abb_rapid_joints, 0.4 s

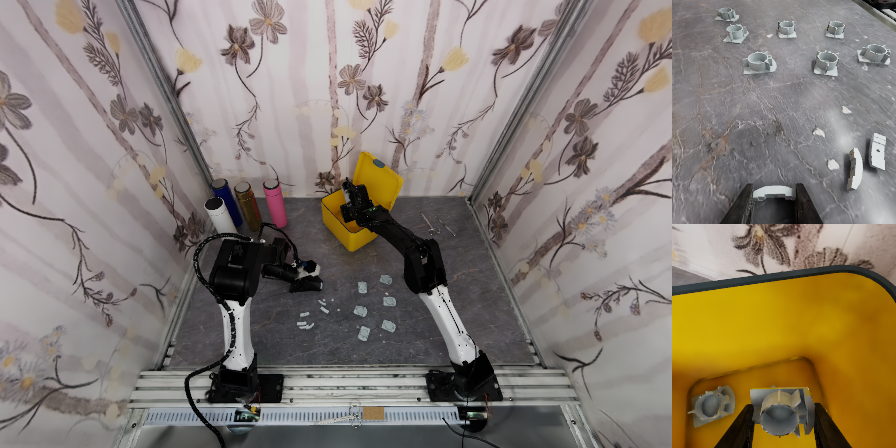R joints 27 153 137 -23 6 1, 625 2 74, 73 26 -63, 38 -92 6, 41. L joints -7 123 66 -37 63 94, 313 116 15, -16 -87 -46, -98 18 0, 28. Camera -131 62 897, 63 -1 -77, -1 -100 1
T_ROB_R: MoveAbsJ [27.0,153.0,137.0,-23.0,6.1,0.7], vmax, fine, tool0;
T_ROB_R: g_MoveTo 40.8;
T_ROB_L: MoveAbsJ [-6.6,122.7,66.1,-37.3,63.4,93.8], vmax, fine, tool0;
T_ROB_L: g_MoveTo 28.2;

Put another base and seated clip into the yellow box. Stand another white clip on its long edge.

T_ROB_R: MoveAbsJ [27.1,152.8,137.1,-23.3,6.2,0.9], vmax, fine, tool0;
T_ROB_R: g_MoveTo 35.5;
T_ROB_L: MoveAbsJ [-6.4,122.7,66.1,-36.7,62.7,93.7], vmax, fine, tool0;
T_ROB_L: g_MoveTo 23.1;
